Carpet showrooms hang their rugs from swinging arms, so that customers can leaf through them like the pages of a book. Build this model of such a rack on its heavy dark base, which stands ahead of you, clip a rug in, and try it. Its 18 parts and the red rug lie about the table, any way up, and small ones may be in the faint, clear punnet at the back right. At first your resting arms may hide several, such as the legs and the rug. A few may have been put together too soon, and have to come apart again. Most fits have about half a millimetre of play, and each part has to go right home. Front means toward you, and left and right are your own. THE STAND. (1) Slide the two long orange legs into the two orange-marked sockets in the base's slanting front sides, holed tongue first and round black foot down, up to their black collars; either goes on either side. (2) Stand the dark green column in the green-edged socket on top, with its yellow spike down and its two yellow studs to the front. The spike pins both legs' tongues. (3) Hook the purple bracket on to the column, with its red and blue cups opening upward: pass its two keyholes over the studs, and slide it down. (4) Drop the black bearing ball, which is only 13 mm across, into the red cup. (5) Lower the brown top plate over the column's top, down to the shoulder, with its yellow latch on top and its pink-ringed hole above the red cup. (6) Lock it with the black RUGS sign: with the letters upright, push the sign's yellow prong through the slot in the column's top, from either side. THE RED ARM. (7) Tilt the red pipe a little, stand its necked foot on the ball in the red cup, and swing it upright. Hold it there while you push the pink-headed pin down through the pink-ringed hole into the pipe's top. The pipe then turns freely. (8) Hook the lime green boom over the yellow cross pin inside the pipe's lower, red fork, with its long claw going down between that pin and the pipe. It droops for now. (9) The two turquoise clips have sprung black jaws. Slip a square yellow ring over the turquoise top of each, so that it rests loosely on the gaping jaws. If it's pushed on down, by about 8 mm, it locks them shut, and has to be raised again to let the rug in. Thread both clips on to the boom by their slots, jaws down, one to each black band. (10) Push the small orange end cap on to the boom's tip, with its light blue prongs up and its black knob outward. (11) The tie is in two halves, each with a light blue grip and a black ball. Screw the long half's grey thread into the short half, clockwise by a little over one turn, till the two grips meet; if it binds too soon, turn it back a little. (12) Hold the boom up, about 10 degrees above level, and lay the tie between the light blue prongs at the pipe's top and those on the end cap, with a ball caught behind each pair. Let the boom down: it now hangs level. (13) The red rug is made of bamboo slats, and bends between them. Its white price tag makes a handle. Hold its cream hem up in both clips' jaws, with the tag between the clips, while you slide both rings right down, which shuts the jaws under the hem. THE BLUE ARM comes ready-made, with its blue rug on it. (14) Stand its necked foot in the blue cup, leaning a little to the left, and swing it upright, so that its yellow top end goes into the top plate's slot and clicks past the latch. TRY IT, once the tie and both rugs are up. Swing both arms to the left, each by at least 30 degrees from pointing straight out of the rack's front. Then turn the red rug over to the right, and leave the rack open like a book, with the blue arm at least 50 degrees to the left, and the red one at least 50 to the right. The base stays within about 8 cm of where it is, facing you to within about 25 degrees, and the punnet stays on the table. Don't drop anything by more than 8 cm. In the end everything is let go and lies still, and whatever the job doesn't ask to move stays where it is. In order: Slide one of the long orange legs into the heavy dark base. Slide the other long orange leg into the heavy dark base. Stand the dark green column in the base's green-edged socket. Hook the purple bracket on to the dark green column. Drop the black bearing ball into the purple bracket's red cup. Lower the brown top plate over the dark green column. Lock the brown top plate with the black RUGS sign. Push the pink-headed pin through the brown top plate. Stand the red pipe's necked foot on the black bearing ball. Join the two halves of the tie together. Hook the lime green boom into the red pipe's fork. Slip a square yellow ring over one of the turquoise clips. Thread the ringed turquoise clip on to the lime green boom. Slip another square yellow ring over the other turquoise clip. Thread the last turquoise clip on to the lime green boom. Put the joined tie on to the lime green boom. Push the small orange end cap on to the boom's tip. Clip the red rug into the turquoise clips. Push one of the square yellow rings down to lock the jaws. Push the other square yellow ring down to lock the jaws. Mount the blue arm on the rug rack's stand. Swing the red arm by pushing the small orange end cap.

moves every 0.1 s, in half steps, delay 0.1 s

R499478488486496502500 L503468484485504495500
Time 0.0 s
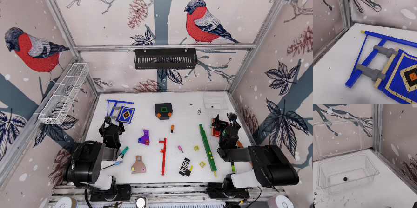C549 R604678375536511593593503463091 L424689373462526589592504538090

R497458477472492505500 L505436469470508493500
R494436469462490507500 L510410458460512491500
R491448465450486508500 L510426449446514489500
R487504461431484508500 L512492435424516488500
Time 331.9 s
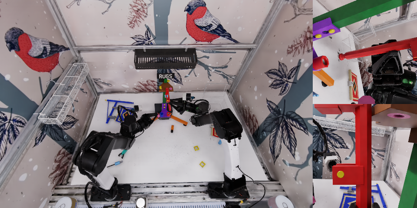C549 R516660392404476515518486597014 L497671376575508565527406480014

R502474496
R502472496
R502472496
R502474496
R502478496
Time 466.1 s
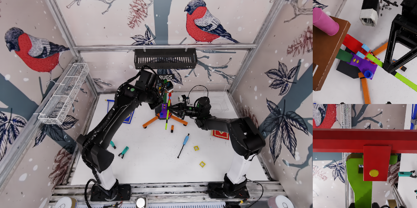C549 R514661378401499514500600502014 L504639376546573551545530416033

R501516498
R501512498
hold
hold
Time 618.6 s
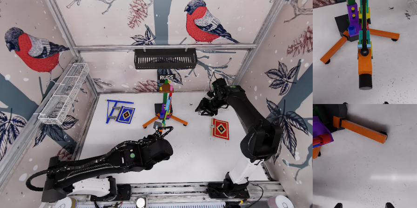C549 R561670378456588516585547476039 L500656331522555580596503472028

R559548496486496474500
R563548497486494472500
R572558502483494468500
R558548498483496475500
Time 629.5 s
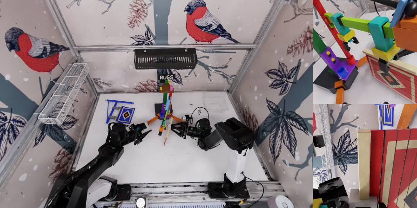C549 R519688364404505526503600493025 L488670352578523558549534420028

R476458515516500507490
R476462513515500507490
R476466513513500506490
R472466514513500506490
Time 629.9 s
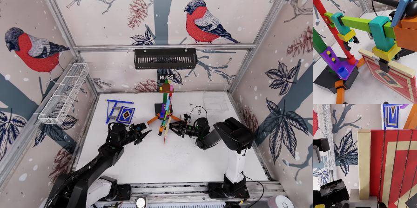C549 R516687365404503526502600495025 L488670352578523558549534420028

R472466514513500506490
R474468514513502506490
R479472512511502505490
R484474510511500505490
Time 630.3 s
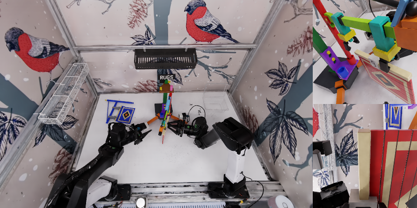C549 R514685366404503526502600495025 L488670352578523558549534420028

R487474509511500505490
R489472510513500506490
R489470510513500506490
R489470510513500506490
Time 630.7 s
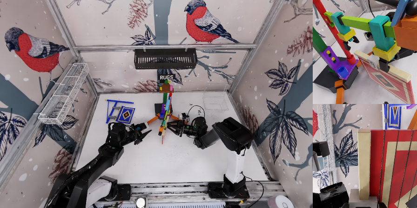C549 R513686366404503526502600495025 L488671352578524558549534420028

R490472507511500505490
R493480501509500504490
R496486500507500503490
R499488502505500502490
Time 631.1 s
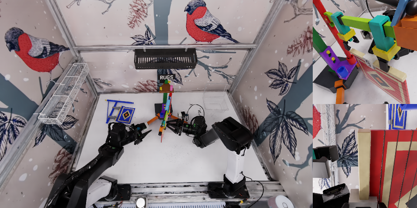C549 R512684367404501526501600498025 L488671352578524558549534420028

R499490502
R502496501
hold
hold
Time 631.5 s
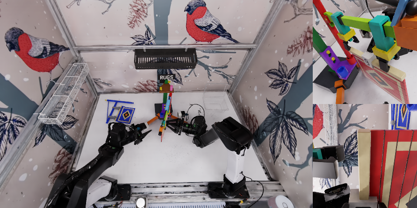C549 R512683367404500526500600499025 L488671352578524558549534420028

hold
hold
R505496502503498497490
R509492504507496494490
R507492503507496494490
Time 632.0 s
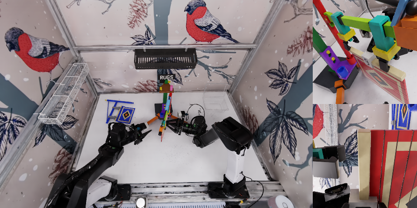C549 R512682368404500526500600500025 L488671352578524558549534420028

R504492502504496495490
R503492497
R502494496
R502492496
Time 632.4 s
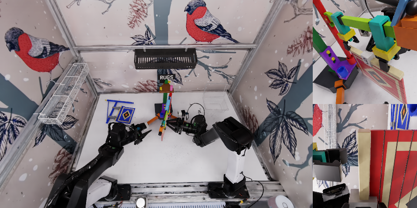C549 R512682368403501526502600503025 L488671352578524558549534420028

R502492496
R501492498
R501496498
hold
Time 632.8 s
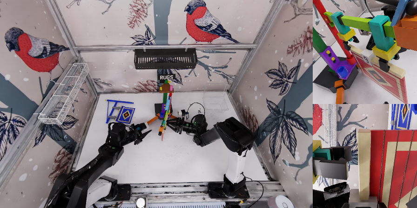C549 R512681368403501525502600503025 L488671352578524558549534420028

hold
hold
hold
hold
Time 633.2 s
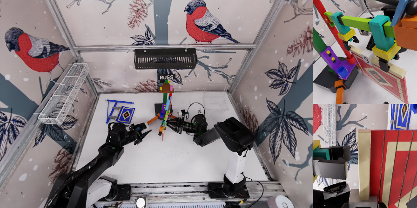C549 R512682368403502524502600503025 L488671352578524558549534420028

R500496500
R498492499497502501490
R499490497
R499490497496502500490
R501494498493502501490
R501498498491502500490
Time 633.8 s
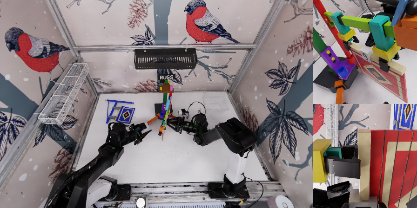C549 R512679368403501524502600504025 L488671352578524558549534420028

R500498500491502500490
R498498499492502499490
R498496499492502499490
R500496500494502499490
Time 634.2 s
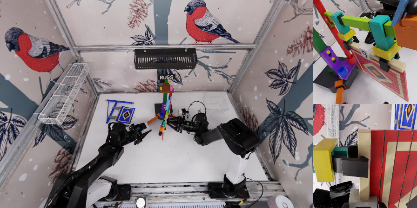C549 R513678367403501524502600503025 L488671352578524558549534420028

R499496502494502499490
R499498502494502499490
R499496502494502499490
R498492504
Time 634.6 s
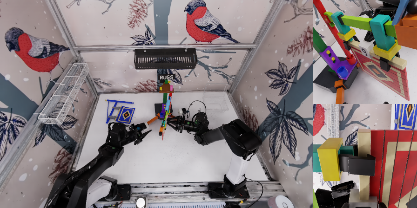C549 R513676367403502524502600502025 L488671352578524558549534420028

R498492504
R497492503
R497494503
R498494504
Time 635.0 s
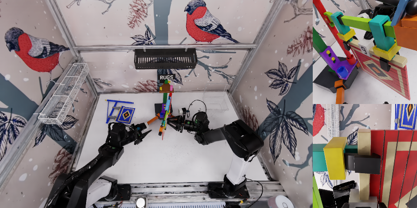C549 R513676367403502524503600501025 L488671352578524558549534420028

R498494505
R498494505
R496494505
R498494504
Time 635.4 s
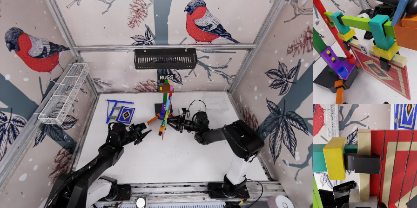C549 R513676367403503524503600500026 L488671352578524558549534420028

R498496504
R500496504
R500496504
R500496504
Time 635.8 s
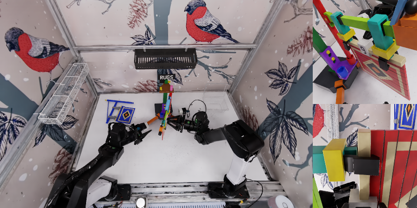C549 R513675367403503525503600499026 L488671352578524558549534420028

hold
hold
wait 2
L495498491493510510500
L492498483489520519500
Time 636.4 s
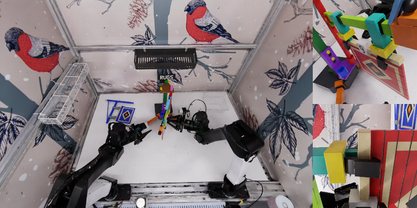C549 R513675368403503526502600499026 L488671352578524558549534419028

L491492476486532527500
L490494469483536528500
L492506459479542528500
L495520454472544527500
